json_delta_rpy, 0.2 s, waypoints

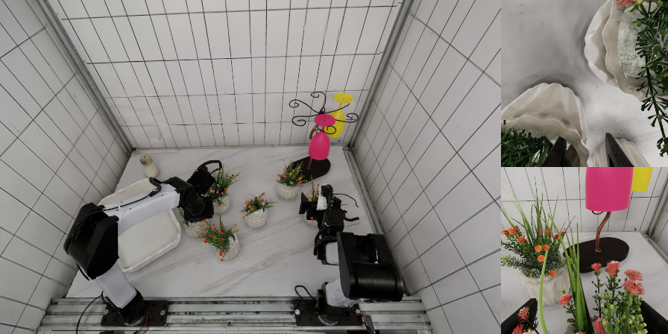R 360 -312 116, 98 5 -18, 4 -100 -5, 93. L 303 106 74, 18 -9 -98, 18 -98 12, 34. Camera -133 -94 862, 65 3 -76, 0 -100 -4

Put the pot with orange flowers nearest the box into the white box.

{"left": {"position": {"x": -1.6, "y": 2.0, "z": -5.9}, "rotation": {"roll": 0.4, "pitch": -0.2, "yaw": 0.0}}}
